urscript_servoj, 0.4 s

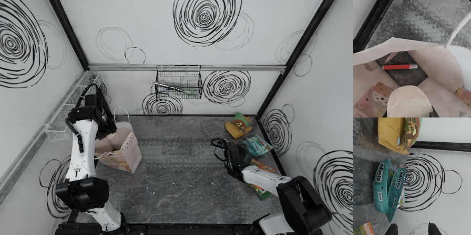R joints 21 88 39 14 56 -60, 379 -304 152, 73 -61 -32, 25 -19 95, 31. L joints 11 100 115 -82 -1 -20, 372 388 287, 37 8 -93, 51 -85 13, 33. Camera -75 64 892, 67 0 -74, 0 -100 1
servoj([0.3720, 1.5334, 0.6769, 0.2359, 0.9799, -1.0390]) # right
rq_move(171) # right
servoj([0.1883, 1.7526, 2.0040, -1.4350, -0.0129, -0.3541]) # left
rq_move(164) # left

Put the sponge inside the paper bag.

servoj([0.1883, 1.7544, 2.0007, -1.4342, -0.0129, -0.3541]) # left
rq_move(69) # left
